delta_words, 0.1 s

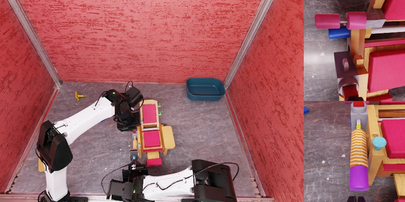R -56 776 281, -9 50 86, 100 0 10, 0. L -66 725 414, 25 97 3, 96 -25 12, 0. Camera 872, 2 78 63, 100 -2 0

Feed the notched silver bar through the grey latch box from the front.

R left 1 down 2 away 10 tipaway 0 L tipaway 0
